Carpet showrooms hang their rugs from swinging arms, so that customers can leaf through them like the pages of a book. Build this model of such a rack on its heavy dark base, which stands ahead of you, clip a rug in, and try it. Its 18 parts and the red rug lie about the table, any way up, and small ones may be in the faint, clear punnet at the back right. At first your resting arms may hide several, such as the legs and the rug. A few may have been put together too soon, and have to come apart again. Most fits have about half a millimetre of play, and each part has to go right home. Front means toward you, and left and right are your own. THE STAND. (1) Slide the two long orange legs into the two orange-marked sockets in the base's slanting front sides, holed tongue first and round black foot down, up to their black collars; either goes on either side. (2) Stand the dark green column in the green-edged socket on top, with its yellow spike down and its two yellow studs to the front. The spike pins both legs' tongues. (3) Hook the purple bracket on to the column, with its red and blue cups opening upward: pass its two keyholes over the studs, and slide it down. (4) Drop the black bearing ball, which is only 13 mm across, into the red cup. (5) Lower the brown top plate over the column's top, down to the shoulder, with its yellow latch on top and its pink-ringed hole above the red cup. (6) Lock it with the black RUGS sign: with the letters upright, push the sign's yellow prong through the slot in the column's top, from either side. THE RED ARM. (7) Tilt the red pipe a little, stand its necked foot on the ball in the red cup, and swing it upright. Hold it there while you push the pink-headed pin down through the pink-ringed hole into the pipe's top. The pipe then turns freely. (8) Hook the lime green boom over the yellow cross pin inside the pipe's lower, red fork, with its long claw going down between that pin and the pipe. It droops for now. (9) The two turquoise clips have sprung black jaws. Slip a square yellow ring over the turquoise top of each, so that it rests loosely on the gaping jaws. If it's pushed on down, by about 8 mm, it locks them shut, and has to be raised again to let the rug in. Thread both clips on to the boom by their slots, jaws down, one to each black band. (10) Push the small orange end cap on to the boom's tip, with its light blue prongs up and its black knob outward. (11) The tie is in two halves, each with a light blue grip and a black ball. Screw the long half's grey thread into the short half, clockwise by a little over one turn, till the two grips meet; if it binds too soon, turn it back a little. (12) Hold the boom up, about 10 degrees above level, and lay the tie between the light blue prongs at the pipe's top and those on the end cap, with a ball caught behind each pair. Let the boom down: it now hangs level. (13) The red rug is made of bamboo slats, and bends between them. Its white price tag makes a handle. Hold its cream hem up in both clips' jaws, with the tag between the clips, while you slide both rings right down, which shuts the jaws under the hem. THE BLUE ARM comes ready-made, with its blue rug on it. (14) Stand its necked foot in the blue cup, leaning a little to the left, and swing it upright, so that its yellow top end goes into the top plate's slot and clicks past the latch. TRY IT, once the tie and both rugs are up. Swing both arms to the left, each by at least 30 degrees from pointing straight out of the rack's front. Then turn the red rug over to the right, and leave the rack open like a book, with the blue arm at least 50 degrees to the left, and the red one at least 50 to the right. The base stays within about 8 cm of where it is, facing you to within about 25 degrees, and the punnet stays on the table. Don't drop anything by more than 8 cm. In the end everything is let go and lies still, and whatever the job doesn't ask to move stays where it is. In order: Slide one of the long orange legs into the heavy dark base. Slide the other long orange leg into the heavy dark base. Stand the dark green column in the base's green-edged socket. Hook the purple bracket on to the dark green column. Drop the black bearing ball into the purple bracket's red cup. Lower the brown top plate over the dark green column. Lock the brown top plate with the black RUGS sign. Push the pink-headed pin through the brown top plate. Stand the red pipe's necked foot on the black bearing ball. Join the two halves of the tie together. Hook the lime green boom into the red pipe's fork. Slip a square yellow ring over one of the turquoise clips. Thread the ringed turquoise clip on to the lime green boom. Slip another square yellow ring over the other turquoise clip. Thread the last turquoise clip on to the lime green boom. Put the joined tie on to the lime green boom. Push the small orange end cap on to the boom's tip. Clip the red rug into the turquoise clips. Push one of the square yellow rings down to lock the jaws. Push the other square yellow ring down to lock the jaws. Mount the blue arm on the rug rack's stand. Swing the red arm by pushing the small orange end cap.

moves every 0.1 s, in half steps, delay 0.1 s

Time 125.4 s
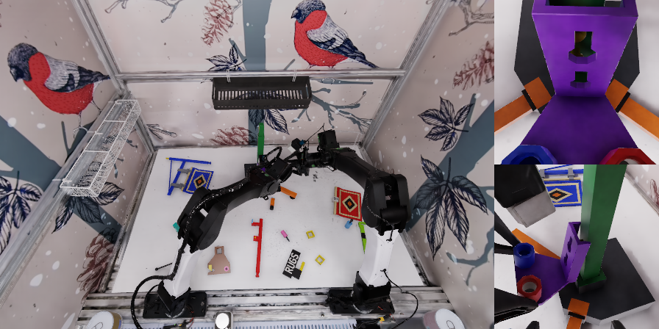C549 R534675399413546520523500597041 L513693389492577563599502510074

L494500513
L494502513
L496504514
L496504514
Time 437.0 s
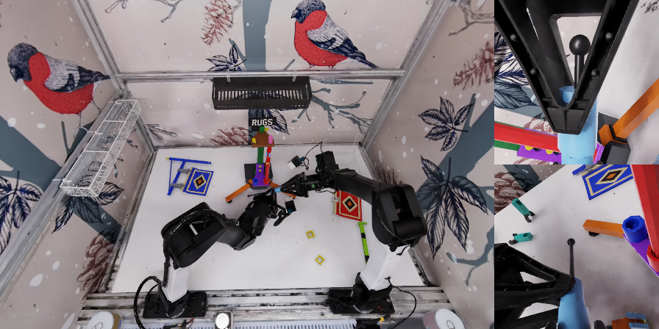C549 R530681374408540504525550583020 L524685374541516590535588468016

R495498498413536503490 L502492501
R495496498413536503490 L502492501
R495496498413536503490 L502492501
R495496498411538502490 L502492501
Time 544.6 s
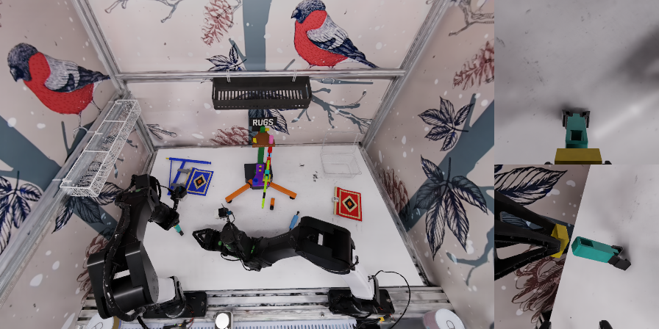C549 R451693333412527538539588528027 L429693345515596524583501444025

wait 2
L498504499
L498508499
L498510499499502502490
L497510501
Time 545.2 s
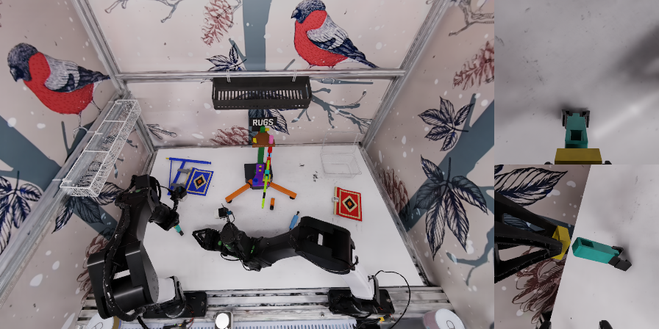C549 R451693333412527538539588528027 L429693345515596523583501445025

L497510503499504502490
L497514503499506502490
L497512501
L498512499
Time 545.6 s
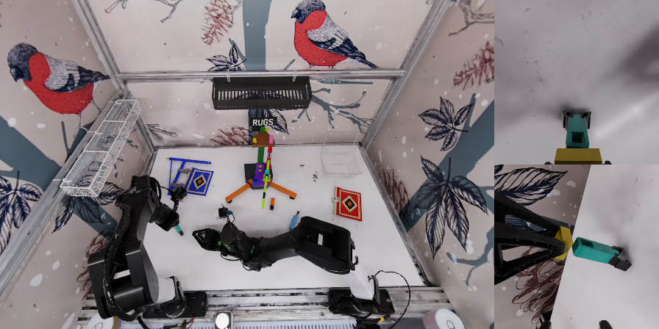C549 R451693333412527538539588528027 L429694345515596524583501444025

L498510499
L497508501
L499508502
L499508502
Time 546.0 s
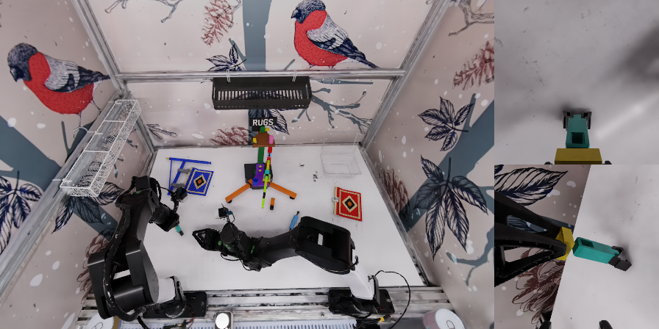C549 R451693333412527538539588528027 L429694345515596524582502443025

L500506500
L500504500
hold
hold
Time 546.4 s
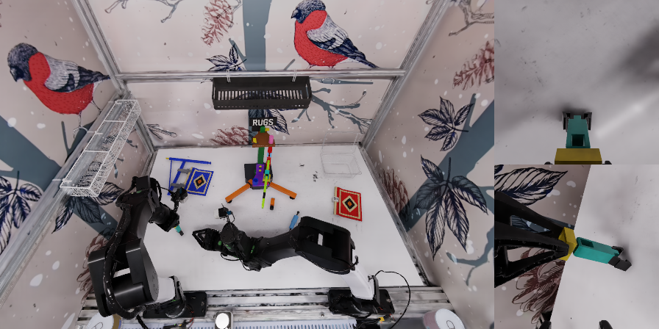C549 R451693333412527538539588528027 L429695345515596523582501443025

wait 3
L500502500
L500504500
L502506501
L502508501
L502510501
L501512498
L501510498
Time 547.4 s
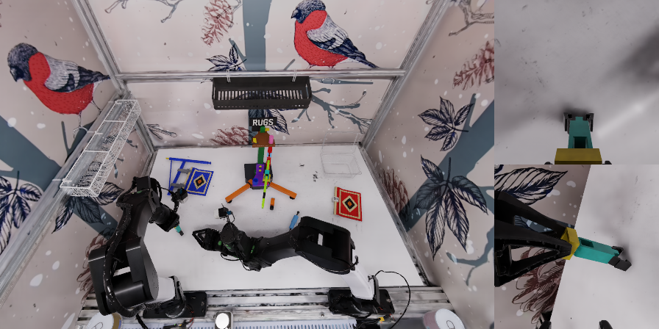C549 R451693333412527538539588528027 L429696346515596523582501443025

L501510498
L500510500
L500510500
L501510498
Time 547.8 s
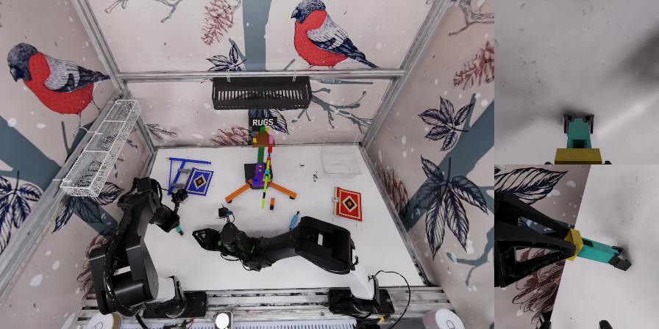C549 R451693333412527538539588528026 L429697346515596523582501442025

L501510498
L501510498
L500510500
L500510500
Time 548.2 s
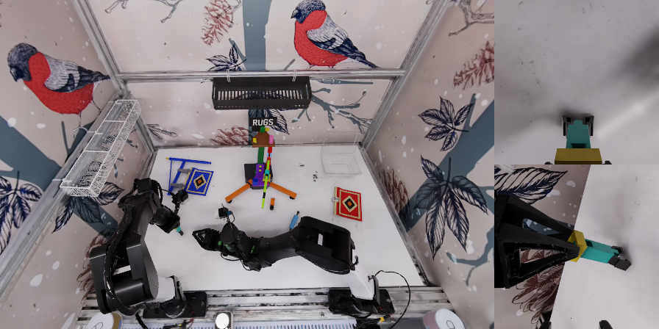C549 R451693333412527538539588528026 L429699345515596523582501442025

L502510501
L503510499
L501510498
L501508498
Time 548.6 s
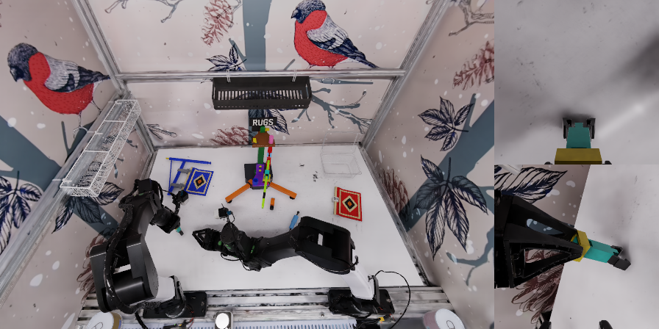C549 R451693333412528538539588527026 L429700346515596523582501442025

L501506498
hold
hold
hold
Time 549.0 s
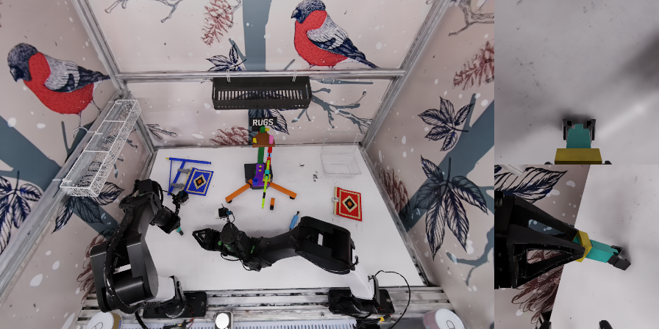C549 R451693333412528538539588527026 L429700346515596523582501442025

hold
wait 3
L500504500
L500508500
L500510500
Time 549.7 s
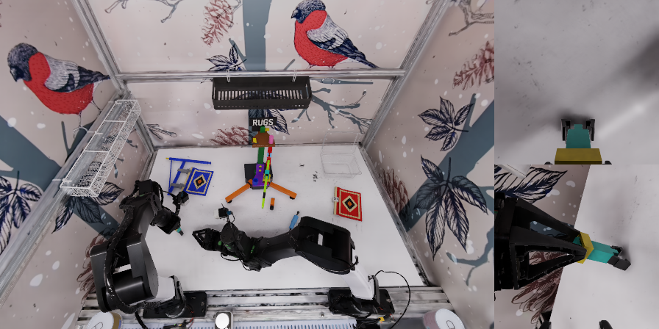C549 R451693333412528538539588527026 L429701345515596523582501442025

L499512502
L499512502
L499512502
L501508503502500501514
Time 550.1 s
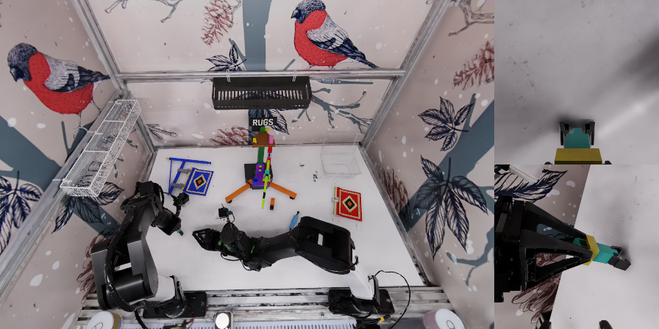C549 R451693333412528538539588527026 L429703345515596522582501442025

L500502504502500501513
L498500504502500501512
hold
hold
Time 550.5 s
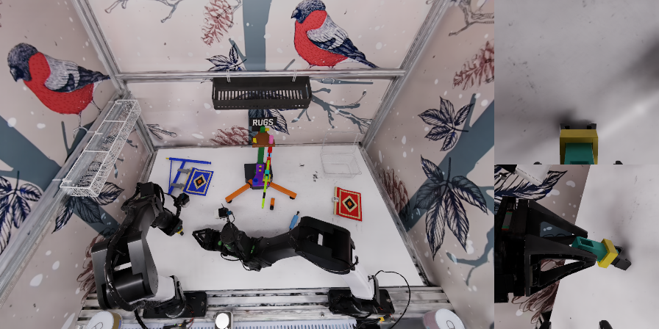C549 R451693333412528538539588527026 L429704345515596523582501442037

hold
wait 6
L501500498498500499462
L502500496497498501462
L502500496497498501484
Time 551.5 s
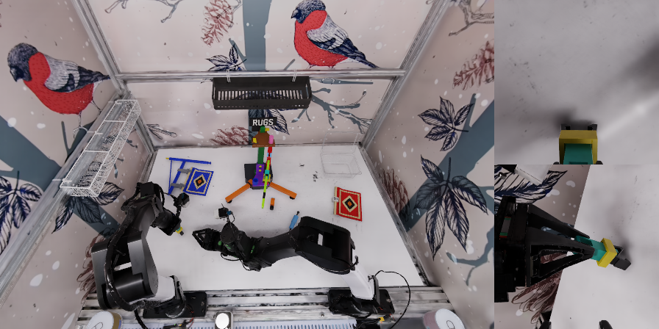C549 R451693333412528538539588527026 L429704345514596523582502442016

L500500496498498499484
L500500496498498499484
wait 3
R513472499
R525444498
R537416497
R537384495
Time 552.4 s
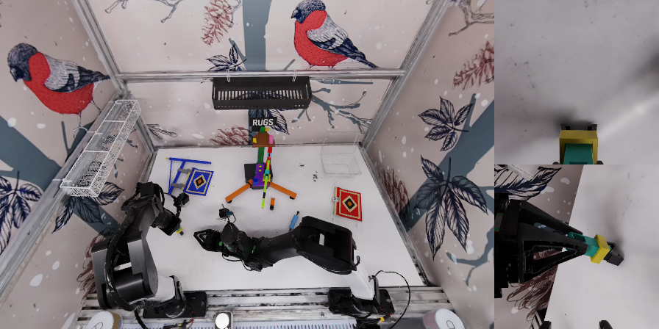C549 R453693332412531537542587527026 L429704345514596523582501443016

R538372498501500507500
R542386499
R547406499
R548416495
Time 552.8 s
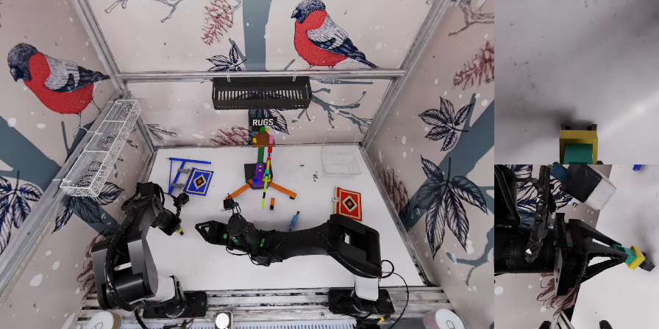C549 R457675332411526538538588528026 L429704345514596523582501443016

R549418494
R551414494
R553410495
R552406497
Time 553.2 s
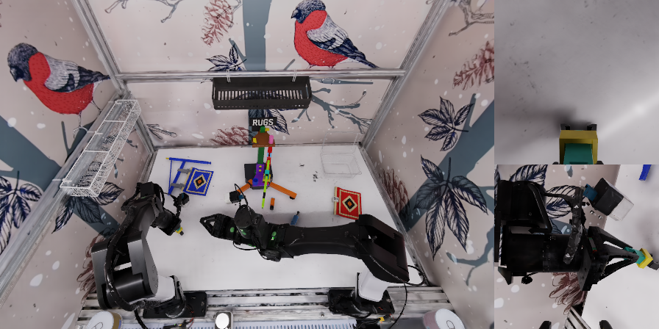C549 R464663331412528538540588527026 L429704345514596523582501443016

R559386496 L503472499
R566366495 L503444499
R578356493 L526422486502496501490
R587358491 L548408480508492501490
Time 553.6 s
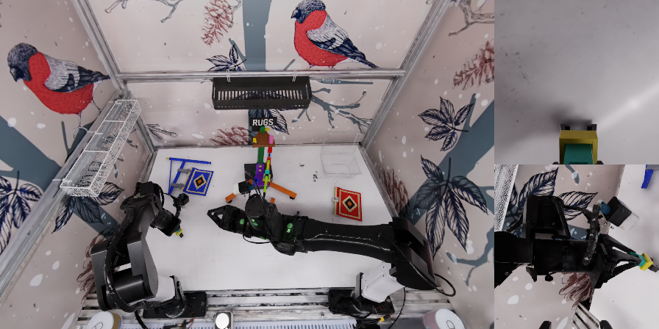C549 R472649331412529538540588526026 L429701344515597520583499444016

R594394492 L571424468509488500490
R594430490 L575444461505482498490
R592456491 L571460464502478496490
R590486490 L569468468502476496490
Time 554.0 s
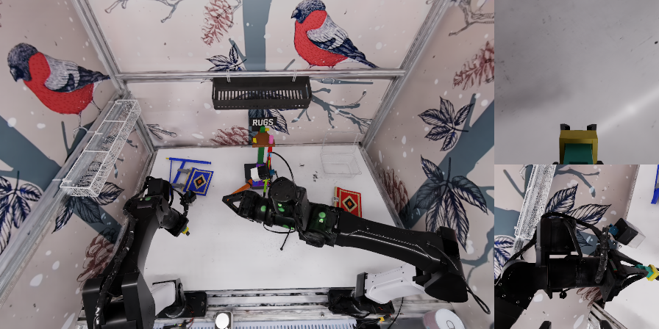C549 R485631331412526539538589526026 L440689338513596525583503445016

R592512491 L570470470502474496490
R592532491502498495500 L571470475502472496490
R580544492 L572468482503470497490
R570546494 L572464491506470496490
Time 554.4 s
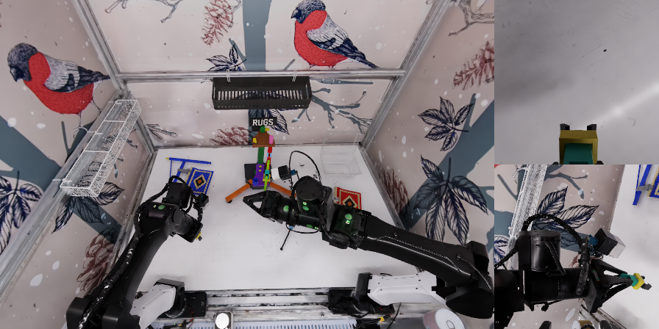C549 R499634331413529539541588525026 L453685332512596524586502449016

R563550496 L574456501511468496490
R557546499506496507500 L577450510513468495490
R553538500507494510500 L580452518511468494490
R550534501508494510500 L581456521511468496490
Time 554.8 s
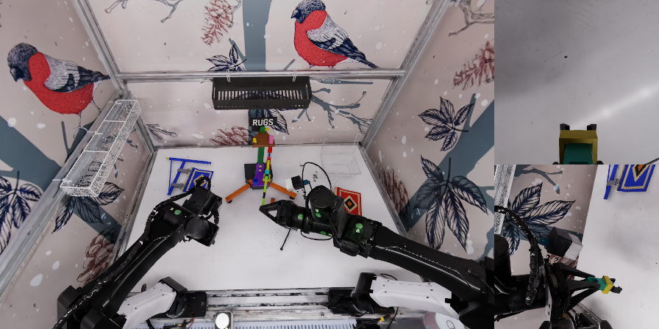C549 R510648332415535539545586522026 L466681328511596525590502455016

R549530502510494511500 L582458524511468496490
R551528503512494512500 L583458524511470494490
R552528506512494512500 L584458529511472494490
R559514511512492512500 L581460530511474494490
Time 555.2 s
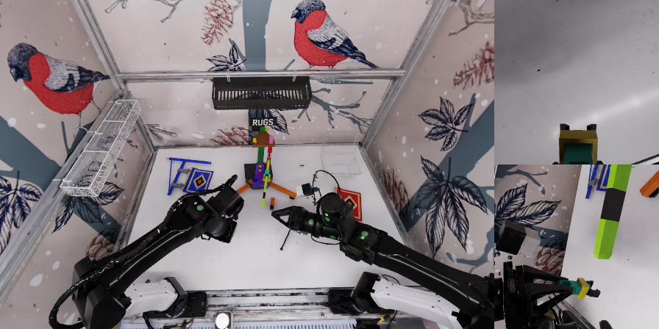C549 R520659334415535540545587521026 L480677328508596527593502464016

R564502513513490510500 L580462532511476494490
R566494514513490510500 L576464530511478494490
R538488498514486508500 L578464531511480494490
R512488483510484507500 L575464529511482496490
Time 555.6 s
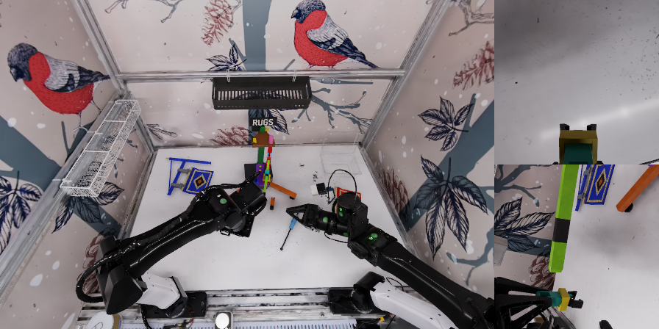C549 R532663340416532543544588520026 L492672331506595529596502473016

R493486477509484504500 L565470527509484495490
R495486482509490504500 L554474526508486497490
R497488488507494503500 L541480525508488497490
R500488491507496503500 L539482524508492497490
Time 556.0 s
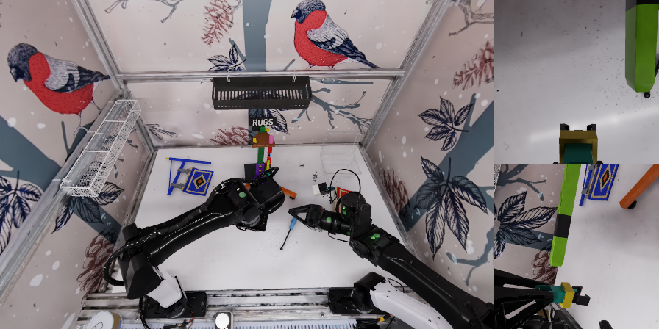C549 R533663338413531539542588523026 L502669334505595531598502479016

R499488493505496502500 L534484522508494497490
R499492497 L530484520508494497490
R500496500 L525488522508496497490
L519490526507498499490
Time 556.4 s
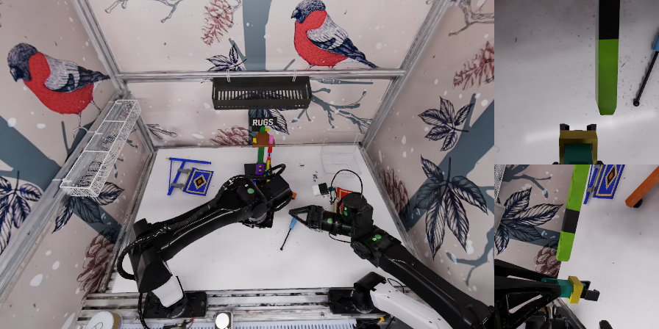C549 R533662337412529538540588526026 L505668335504595531598502482016

L516494529507498499490
L514494533507498499490
L513494530508500497490
L511492529508500497490
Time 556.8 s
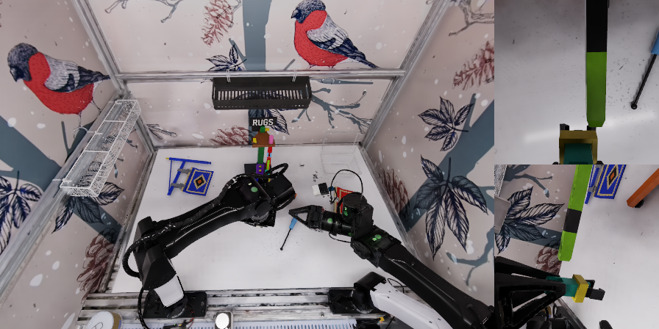C549 R533662337412529538540588527026 L507669336503595531598502483016

L513490525508500497490
L513490524508502497490
L514490522508502497490
L512490521508502497490
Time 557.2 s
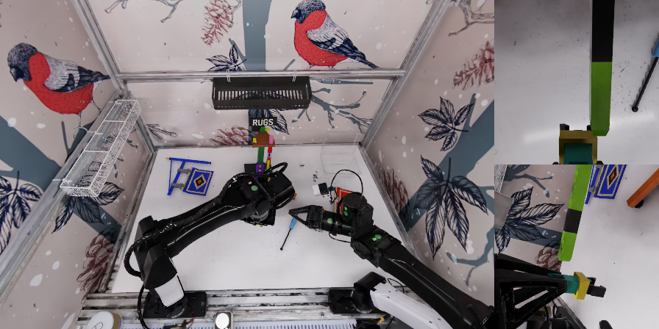C549 R533662337412529538540588527026 L506669337503595531599502483016

L512490521508502497490
L511492520508500497490
L509494515508500497490
L505496509
